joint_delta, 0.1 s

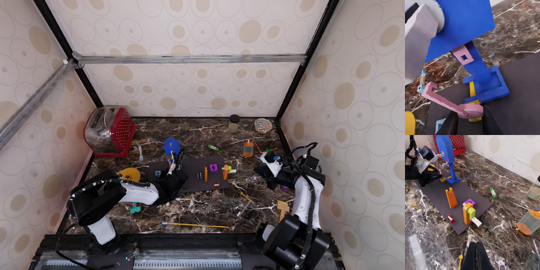R joints -35 66 48 -62 -61 -79, 242 -291 206, 56 69 -45, 78 -63 1, 0. L joints -54 101 38 18 -52 -11, 320 97 76, 89 13 -45, -8 -91 -41, 29. Camera -127 -56 885, 64 -1 -77, -1 -100 0

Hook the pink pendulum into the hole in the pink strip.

L508557485692492615488
